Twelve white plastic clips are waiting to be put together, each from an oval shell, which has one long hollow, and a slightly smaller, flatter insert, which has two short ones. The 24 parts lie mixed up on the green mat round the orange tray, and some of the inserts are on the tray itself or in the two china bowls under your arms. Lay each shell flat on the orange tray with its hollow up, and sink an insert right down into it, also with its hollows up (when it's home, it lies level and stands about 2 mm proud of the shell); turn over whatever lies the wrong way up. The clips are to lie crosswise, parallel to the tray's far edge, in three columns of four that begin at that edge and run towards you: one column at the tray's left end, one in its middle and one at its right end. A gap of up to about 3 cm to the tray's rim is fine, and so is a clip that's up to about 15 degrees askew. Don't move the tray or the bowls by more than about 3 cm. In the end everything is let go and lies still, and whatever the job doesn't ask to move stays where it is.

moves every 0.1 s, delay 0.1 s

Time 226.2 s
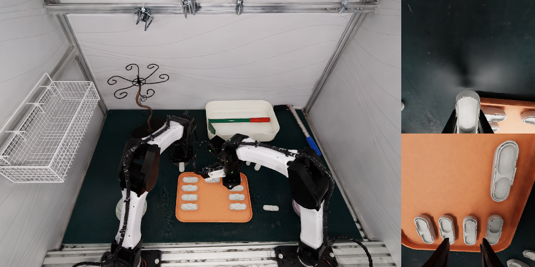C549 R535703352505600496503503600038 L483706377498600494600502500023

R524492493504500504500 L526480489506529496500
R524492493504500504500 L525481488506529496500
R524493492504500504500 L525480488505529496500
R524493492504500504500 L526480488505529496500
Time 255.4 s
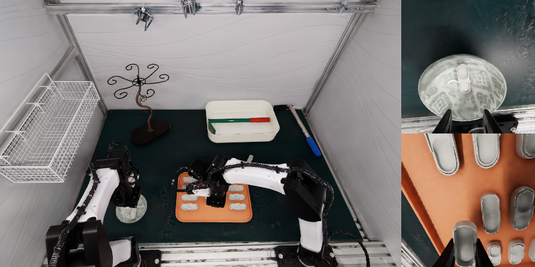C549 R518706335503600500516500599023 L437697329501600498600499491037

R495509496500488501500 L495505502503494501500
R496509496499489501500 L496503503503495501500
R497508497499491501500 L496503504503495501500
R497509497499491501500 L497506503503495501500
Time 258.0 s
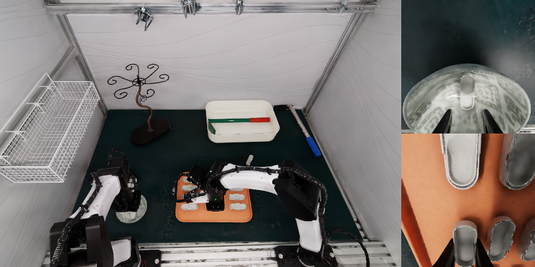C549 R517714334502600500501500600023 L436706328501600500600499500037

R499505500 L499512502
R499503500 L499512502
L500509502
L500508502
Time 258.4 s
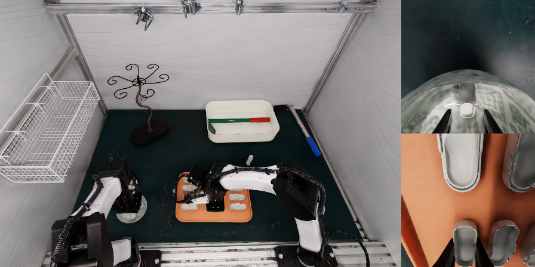C549 R517715334502600500501500600023 L436709328501600501600499500037

L500509502
L500509500
L500509500
L500507501
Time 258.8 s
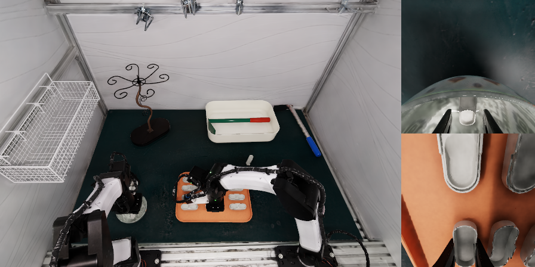C549 R517715334502600500501500600023 L436711329500600501600500500037

L500505501
L500504500
L500503500
L500503499
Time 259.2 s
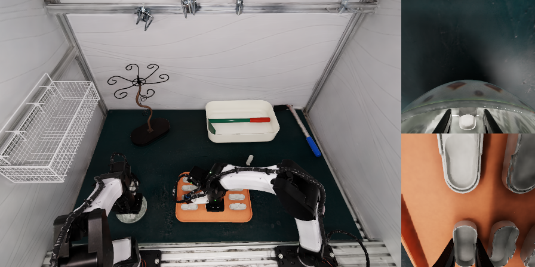C549 R517715334502600500501500600023 L436712329500600502600500500037

L500503499
L500502499
hold
hold
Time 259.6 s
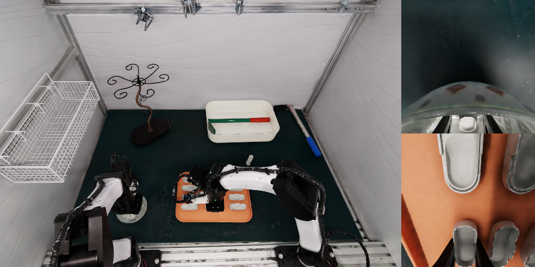C549 R516716334502600500501500600023 L436712329500600501600500500037

hold
R500500500500500500514 L500500500500499500474
R500500500500500500510 L500500500500499500474
R501500500500500500506 L500500500500499500485
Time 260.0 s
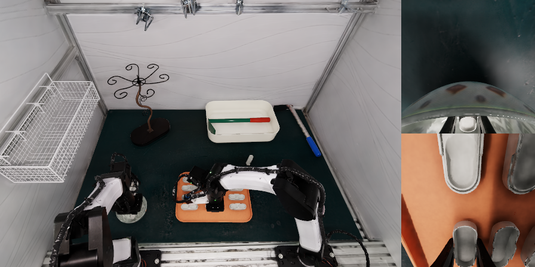C549 R516716334502600500501500600034 L436712329500600501600500500018

L500500500500500500495
L500500500500500500495
L500500500500500500495
L500500500500500500505
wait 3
R500496500 L500497500
R500494500 L500494500
R500488500 L501486500
R500481500 L501479500
R501473501501503500500 L502469501501502500500
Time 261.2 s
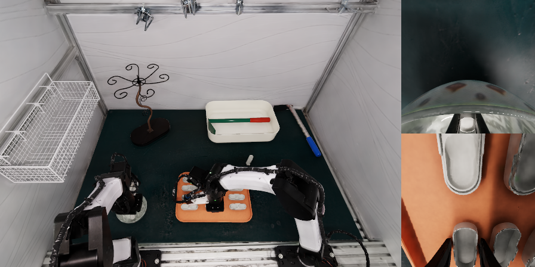C549 R517716334503600499501501600033 L436711328500600499600500500018

R501465503501505501500 L503462503501503500500
R500460509503510503500 L508460502501507500500
R502460513504514504500 L513461500499511500500
R507467517504520503505 L519466498499515500500
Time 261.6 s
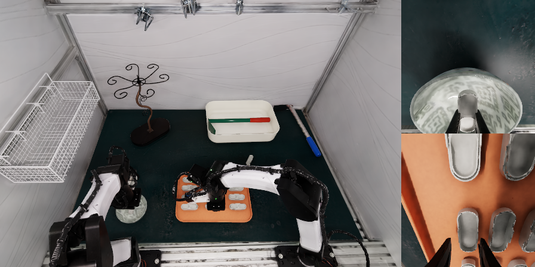C549 R518710334503600499506501600033 L438701331500600502600500496018

R511474521505525503505 L523469497498518500500
R514479525505527503500 L528477499499519500500
R516482529506528503500 L532483501499519500500
R520485532506529503500 L535491503500519500500
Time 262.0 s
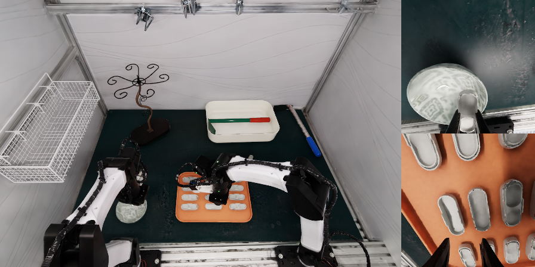C549 R522706340501600500530500595037 L447694331500600501597500475018

R523489533506529502500 L537496505499518500500
R523490534507529502500 L539499507500517500500
R521489536508528503500 L540499511501516499500
R520488537508528503500 L541498514503516499500
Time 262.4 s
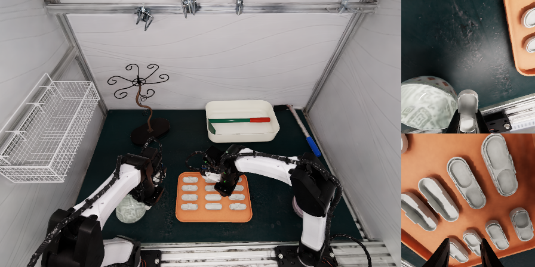C549 R530706348502600501556498583037 L459696331499600497589499454018

R521487538509528503500 L542498516504516498500
R521487538509528503500 L543498515504517498500
R521488538509528503500 L543499515503517498500
R521488538509528502500 L544499515503517498500
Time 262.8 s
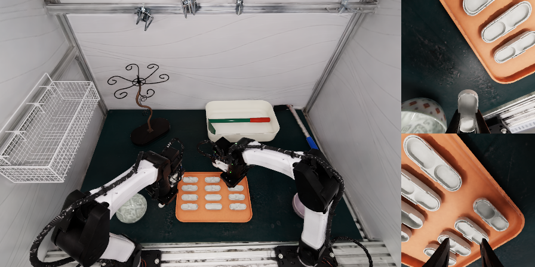C549 R538706357502600504576496565037 L472697334499600497578500438018

R521488539509528502500 L544499515503518498500
R521488540509528502500 L544499514503519497500
R520488543509528502500 L544499514503520497500
R520489544509528502500 L545499514502520498500
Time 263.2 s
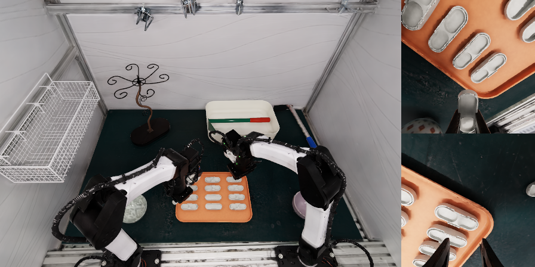C549 R545705366502600507591495541037 L485699337499600498565499424018

R520492543508528501500 L546500513502521498500
R522495541507528500500 L546500512502521498500
R523495541507528500500 L544500511501521498500
R523495540507528500500 L542499511501521498500
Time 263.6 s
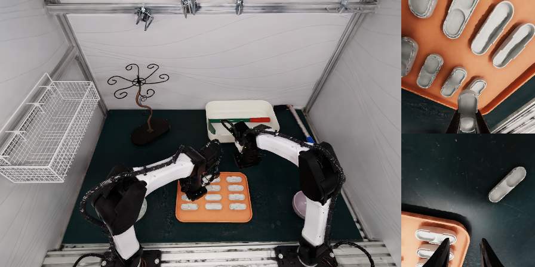C549 R552704376502599510599496515037 L499700340499600499548499412018

R522494539507529500500 L540500510501521498500
R520496535507529499500 L535501507500522499500
R518497531507529499500 L531502505500522499500
R516502526506529499500 L525505504500522500500
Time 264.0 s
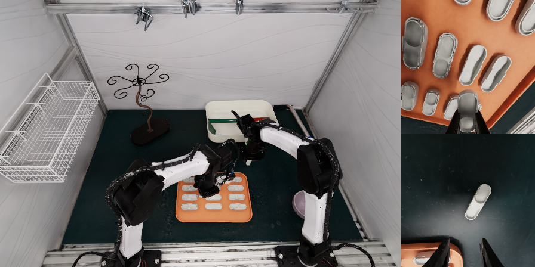C549 R558704385504599513599497488037 L510702343500600500530500405018

R514505523506529499500 L519508503500522500500
R510503520506522499500 L513506502500517500500
R507504518506519499500 L511506503500514499500
R506504518507516498500 L511505503501512498500
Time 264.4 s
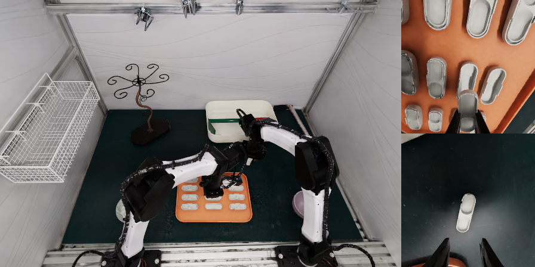C549 R560707387507599512594498466037 L513705343498600499514499401018

R505505517506514498500 L511506504501511498500
R506504515505511498500 L510504503501509498500
R506505513505510498500 L508505502500508498500
R506505512505509497500 L507506501500507498500
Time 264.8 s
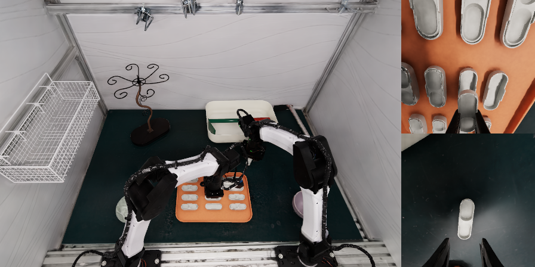C549 R560709389507599513590499457037 L515707344499600500506500400018

R506507511505509497500 L505508500500507499500
R506508509503507497500 L504509500500505500500
R506508508503505497500 L502509498499504500500
R505506508503503497500 L502507498499503500500
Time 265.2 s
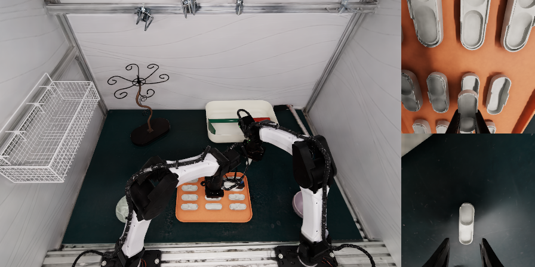C549 R560711390507599514588500452037 L516708345500600501502500400018

R506503508503503497500 L501505497
R505501508503502496500 L502504498
R505501508503502496500 L501504497
R505501508503502496500 L501503497
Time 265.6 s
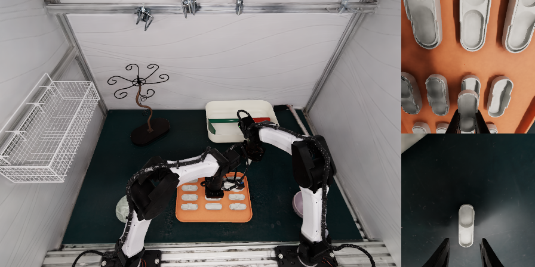C549 R561711390508599515588500452037 L516709345501600501501501400018

R506501508503502497500 L501503497
R504500507502502497500 L501502498
R503499506 L500502499
R502498505
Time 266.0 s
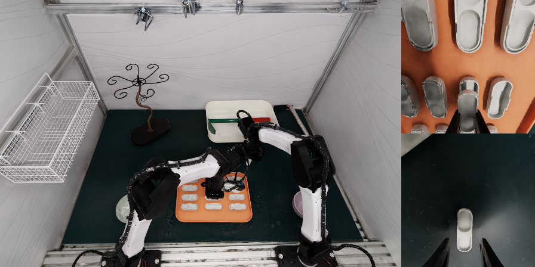C549 R562713391511598515587498451037 L516710344500600500500500400018

R500496504
R499496503
R500497502
hold
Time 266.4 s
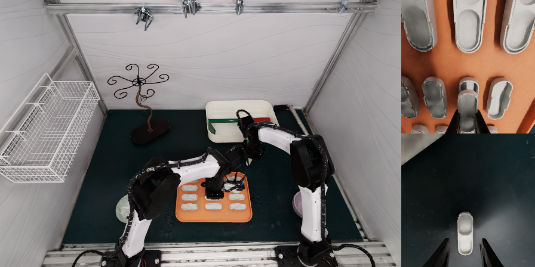C549 R562712392511598517587499450037 L516710344500600500500500400018

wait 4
R499502500 L500501499
R499504500 L500502499
R500506500 L500503499
R500508500 L500503500
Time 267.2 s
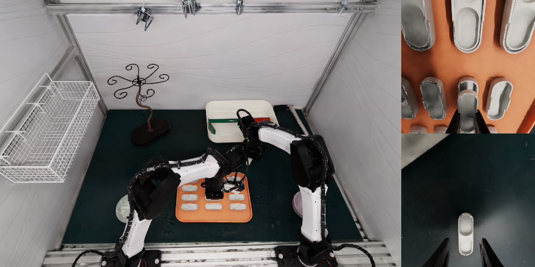C549 R562712392511598517587499450037 L516710344500600500500500400018

R500510499 L500503501
R500512499 L500503501
R500513499 L500504500
R500514498 L500504500
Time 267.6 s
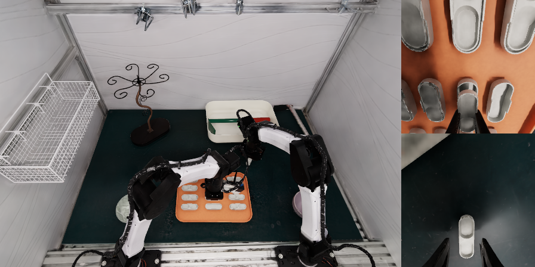C549 R562713393511598517587499450037 L516711344500600500500500400018

R501513496 L501503500
R501511495 L501502500
R501509495
R501508496
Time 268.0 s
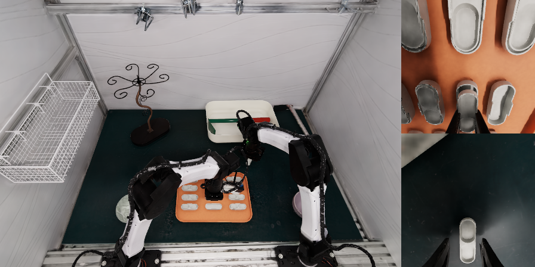C549 R562714393511598518587499450037 L516712344500600500500500400018

R501508496
R501508495
R501507496
R500505497
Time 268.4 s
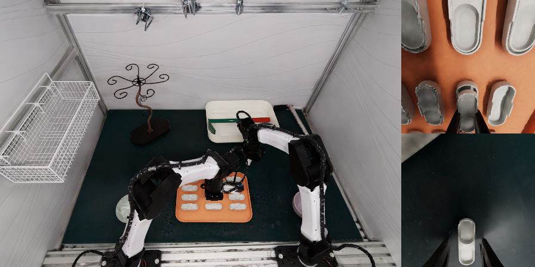C549 R562715392511598517587499450037 L516712344500600500500500400018

R500502499
hold
hold
hold
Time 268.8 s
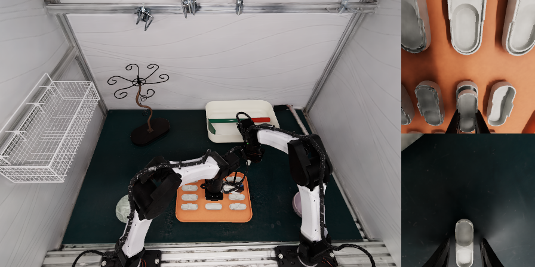C549 R562716392511598516587498450037 L516712344500600500500500400018

hold
R499499500500499501474 L500500500500500500514
R499499500500499501474 L500499501500500500509
R499499500500499501485 L500499501500500500505
R499499500500499500495 L501499500
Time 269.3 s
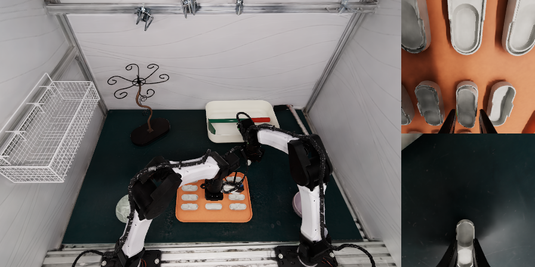C549 R562716392511598516587499450018 L516712344500600500500500400028

R499499500500500500495 L501499500
R499499500500500500495
R499499500500500500505
L500499501500500500492
L500499501500500500492
L501499500500500500489
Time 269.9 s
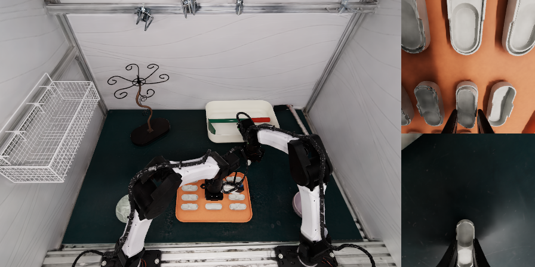C549 R562716392511598516587499450018 L516712344500600500500500400020

L501499500500500500493
L501499500500500500510
L500498501500500500513
L501498501500500500508
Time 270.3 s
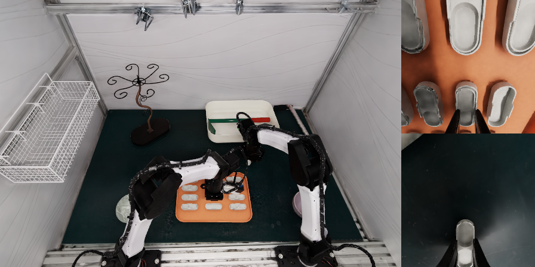C549 R562716392511598516587499450018 L516712344500600500500500400026

hold
hold
hold
hold
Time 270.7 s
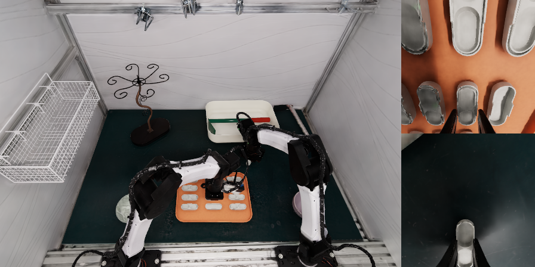C549 R562716392511598517587499450018 L516712344500600500500500400026

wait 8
R500497500 L500498500
R500495500 L500496500
R500488500 L500491500
R501482499 L500486500
R501475498500497500500 L499480500
R501469498500494500500 L499476499
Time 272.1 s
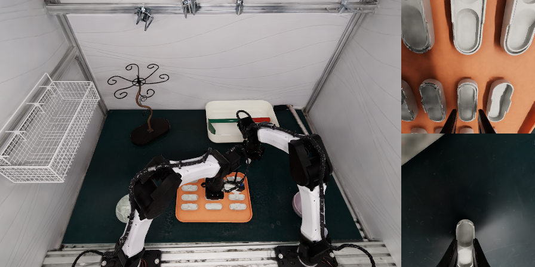C549 R562713393511598516587499450018 L516710344499600500500500400026

R500466496500489500500 L496474499
R498462495501485501500 L493472500
R495467492502480501500 L485474502
R493473489502476501500 L478475504
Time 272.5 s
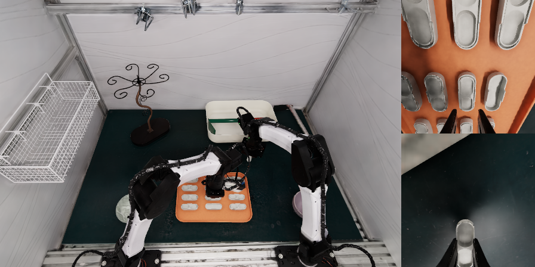C549 R561707392509598517592498460018 L515706344497600498499498400026

R489482484502473500500 L467478508502498498500
R486490477500471500500 L458483508
R481494475500472500500 L452488506
R478494477502473501500 L451490506
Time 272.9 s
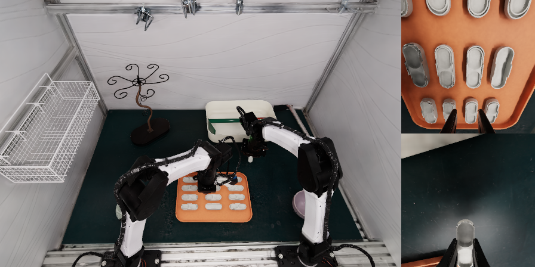C549 R559704386505598516599497483018 L504702347499600498502498400026

R480492481503477501500 L457491506
R481492481503479502500 L459490507502502498500
R481491482504480502500 L459491508503502498500
R480493479503480502500 L456492508503502498500
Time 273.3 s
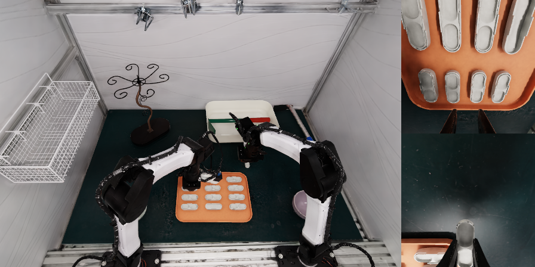C549 R554704380502599517600498504018 L490701349498600497503497400026

R484493485503485502500 L469492506503502498500
R484493485503485502500 L469492507503503498500
R484494484503485502500 L466493507503503498500
R482494478502482502500 L458493507503503499500
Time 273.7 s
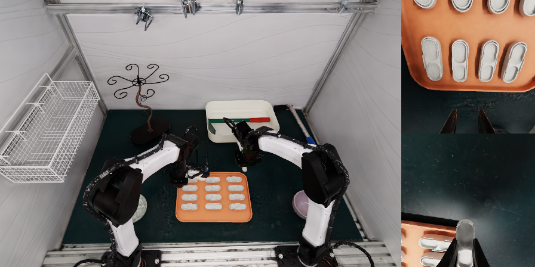C549 R549704375499599517598498518018 L480700352499600497503497400026

R484493483503486502500 L467493505503502499500
R483493483503485502500 L469493505503503499500
R483494481503483502500 L465494505503503499500
R482495479502482502500 L462494504502502499500
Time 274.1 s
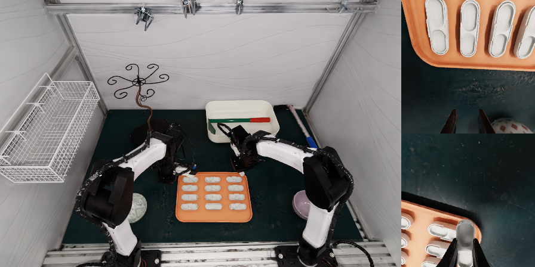C549 R545703370497599517595498532018 L469699355499600497502497400026

R478494473502478502500 L457493506
R474494471502476503500 L460493505503502500500
R472495466502473503500 L465493503502503500500
R471495465502472503500 L469493502502503500500
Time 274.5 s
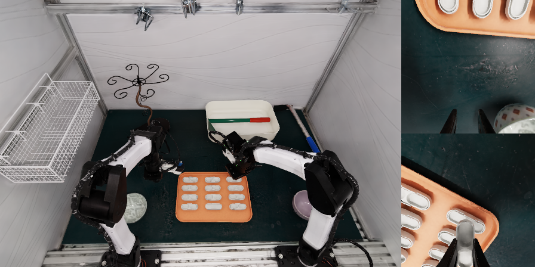C549 R538703361493599515585498552018 L455699358500600498505498400026

R472495466502472503500 L478493500502503500500
R472495466502472503500 L485493499502503500500
R472496466502472503500 L492493499502503500500
R472496465501472503500 L495493498
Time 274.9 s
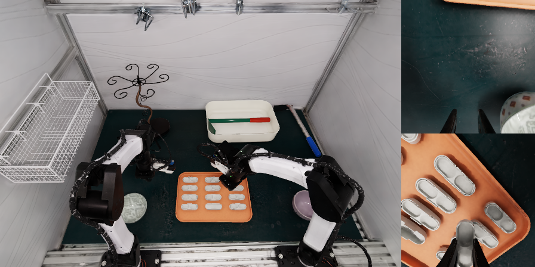C549 R528703349489599512565498576018 L450699359500600498502498400026

R473496466501472503500 L497493498
R475495468501472503500 L497493498
R478496471501472503500 L497493498
R480496474501471503500 L497493498
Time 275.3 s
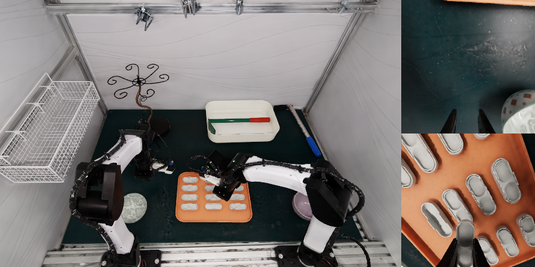C549 R522703341486599509545498589018 L450699359500600498501498400026

R483497478500471503500 L497493498
R485499481500471503500 L498495498
R488504486500474503500 L499498498
R490508490500477502500 L500501498
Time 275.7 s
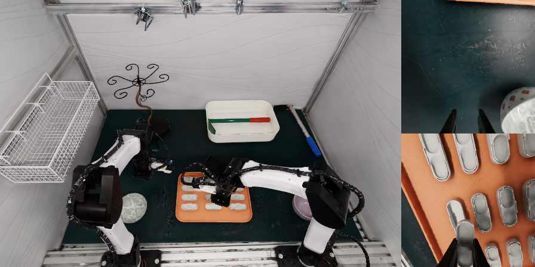C549 R518703336483598505521499598018 L449696359500600500502500400026

R492510493500482502500 L500502498
R494512494499486501500 L500502499
R496512494499489502500 L500502499
R497513493499490501500 L500502499
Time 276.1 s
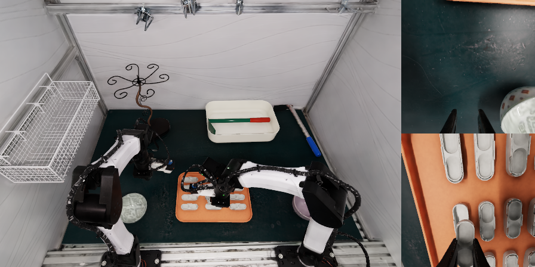C549 R517705335482598503508498600018 L449696358500600500502500400026

R498513493499492501500 L500502499
R499513493498494501500 L500502499
R500513493498496501500 L500502499
R500511493498497501500
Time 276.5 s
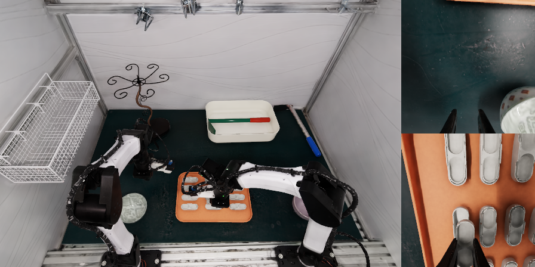C549 R516707335482598503504497600018 L449697358500600500502500400026

R500509493498497500500
R500508493498497500500
R500507493498497500500
R500506494498498500500
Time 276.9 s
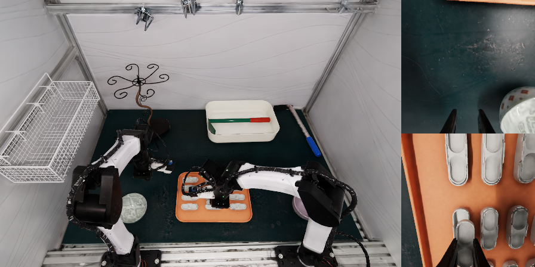C549 R516708335482598503503497600018 L449697358500600500502500400026

R500506494498498501500
R500506494
R500504495
R499501497
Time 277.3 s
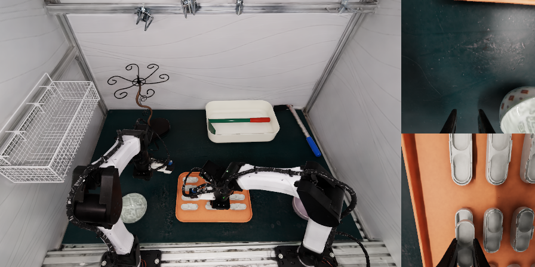C549 R516710334481598501502499600018 L449697358500600500502500400026

hold
hold
hold
hold
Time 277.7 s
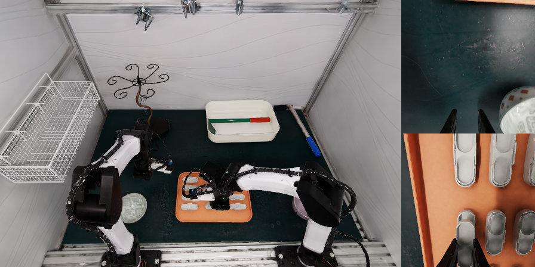C549 R516710334481598501501499600018 L449697358500600500502500400026

R501501500
R500502500
R500503501
R499503501
R499504501
R499505501
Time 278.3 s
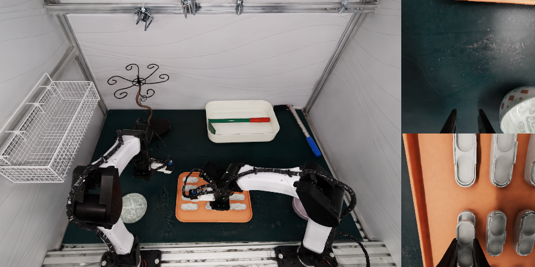C549 R516710334480598501501499600018 L449697358500600500502500400026

R499505501
R500505501
R500503500
R500502500
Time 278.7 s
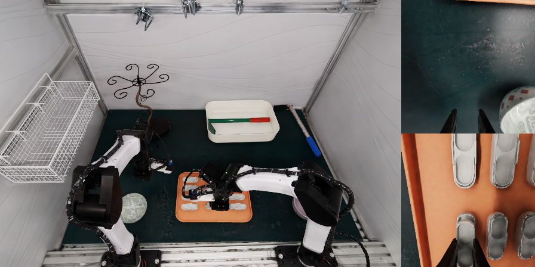C549 R516711334481598501501499600018 L449697358500600500502500400026

hold
hold
R500501500500500499514
R500501500500499499509
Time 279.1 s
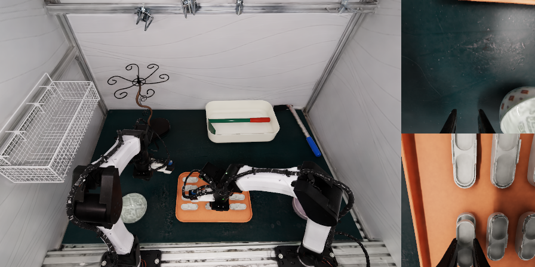C549 R516712334481598501501499600024 L449697358500600499502499400026

R500500500500500500505
hold
R500498501
hold
